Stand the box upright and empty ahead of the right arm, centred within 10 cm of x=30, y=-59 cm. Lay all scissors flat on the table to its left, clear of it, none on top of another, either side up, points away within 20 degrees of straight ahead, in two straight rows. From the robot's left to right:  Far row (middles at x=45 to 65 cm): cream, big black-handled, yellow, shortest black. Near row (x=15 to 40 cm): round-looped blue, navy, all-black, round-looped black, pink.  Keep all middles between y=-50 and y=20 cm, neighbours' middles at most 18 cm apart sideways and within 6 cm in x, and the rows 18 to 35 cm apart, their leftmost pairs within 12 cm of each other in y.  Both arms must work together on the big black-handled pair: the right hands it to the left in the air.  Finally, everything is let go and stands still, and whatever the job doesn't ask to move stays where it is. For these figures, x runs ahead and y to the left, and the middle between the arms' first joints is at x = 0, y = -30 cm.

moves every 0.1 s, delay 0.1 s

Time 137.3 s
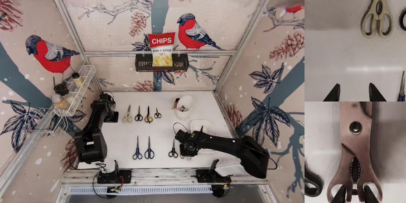C549 R555713316500600501600500497023 L431684363500598519600500500038

R506507498499500498514
R504504499500500499509
R502502501500500500507
R502501500
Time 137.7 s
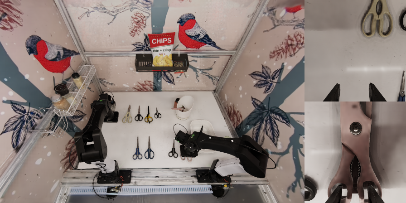C549 R556715315501600500600499497033 L431684363500598519600500500038

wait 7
R501496500
R500492500
R500484500
R499476501
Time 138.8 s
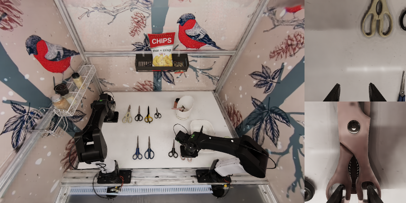C549 R556715315502600499600498497032 L431684363500598519600500500038

R498463503499503502500
R498455502497507503500
R506454504494510503500
R514456505492511503500
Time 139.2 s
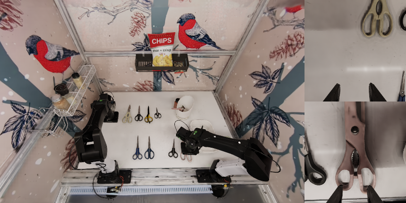C549 R556705317499600500600501494032 L431684363500598519600500500038

R524467509490512503500
R529475513489510503500
R530481516489508504500
R528484518490506505500
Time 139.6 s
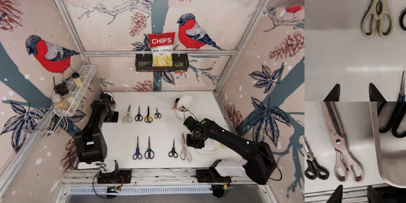C549 R564696324496600494597502476032 L431684363500598519600500500038

R526486520490505505500
R526486521490505506500
R525486521490505506500
R522487519491505506500
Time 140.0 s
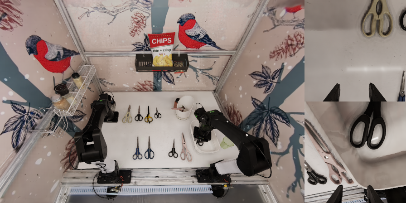C549 R575693332492599486593502463032 L431684363500598519600500500038

R515490512493502505500
R510495509494502504500
R508499507494502504500
R507501508494503504500
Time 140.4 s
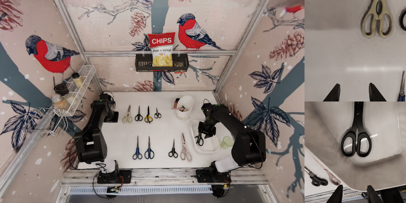C549 R583691338489598481590502457032 L431684363500598519600500500038

R506502508496503504500
R501502505497502504500
R497503503498501503500
R496504503499501503500
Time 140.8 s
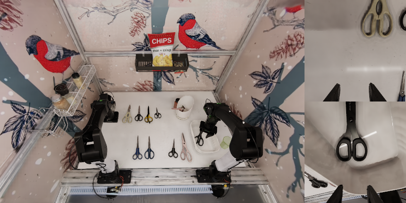C549 R586693339488597477589500454032 L431684363500598519600500500038

R496506503499501503500
R496508503499501503500
R496509502498501503500
R496506501498501503500
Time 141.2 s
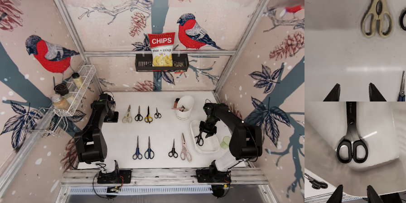C549 R586695340488597477589501454032 L431684363500598519600500500038

R496504501499501503500
R496502500499501503500
R496502500499501503500
R496501500499501503500
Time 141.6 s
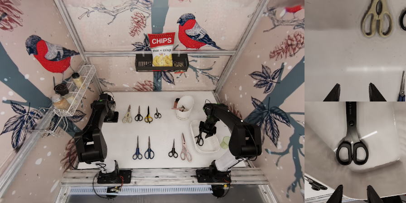C549 R586696340487596477589501454032 L431684363500598519600500500038

R496501500499501503500
R497501500
R498501500
hold
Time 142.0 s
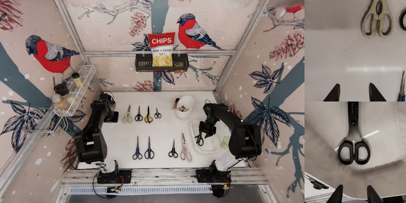C549 R585696340485596476588502453032 L431684363500598519600500500038

hold
hold
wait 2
R499511503501500500500
R499522506503500500500
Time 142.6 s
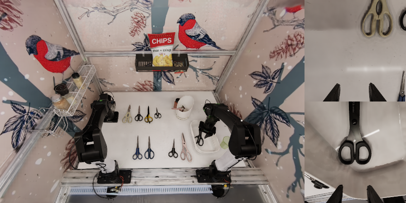C549 R585696340484596476588503453032 L431684363500598519600500500038

R498532506
R498537506503500500500
R497533507503500500500
R498529506503501500500
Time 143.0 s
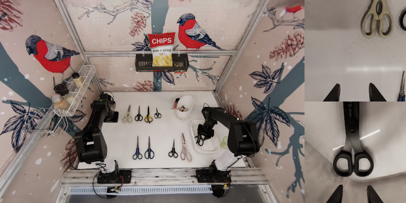C549 R585706339484595475588502453032 L431684363500598519600500500038

R498521507503501500500
R498517505
R498512504
R499510502
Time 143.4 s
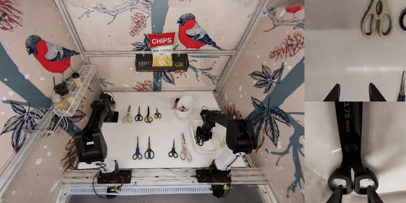C549 R584713340484596476588503453032 L431684363500598519600500500038

R499506502500501499500
R499503502
R499502501
R499502501
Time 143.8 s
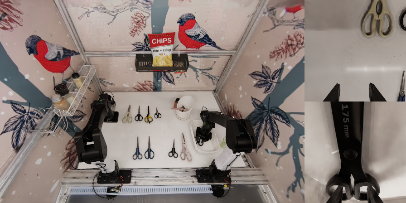C549 R584715340484596476588503453032 L431684363500598519600500500038

R499502501
R499502501
R499502501500501499468
R499502501500501500468
R498501502501500500483
R498501502501500501483
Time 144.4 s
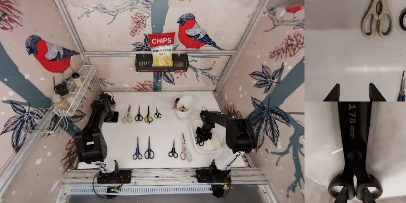C549 R585715339485596476588502452018 L431684363500598519600500500038

R498501502501500501483
R499493499499500501490
R499486497
R499475496498500501490
R500464495
R500455495
